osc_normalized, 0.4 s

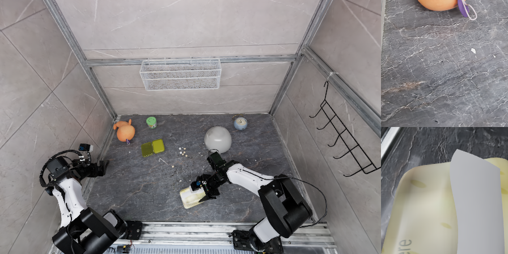R 164 -46 75, -29 66 -69, 90 43 3, 66. L 246 447 176, 78 0 -63, 0 -100 0, 94. Camera -99 -57 876, 64 8 -76, 8 -100 -4

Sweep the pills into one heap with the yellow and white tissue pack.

[-0.191, -0.120, -0.154, 0.000, -0.015, 0.223, 0.45, 0.000, 0.000, 0.000, 0.000, 0.000, 0.000, -1.00]
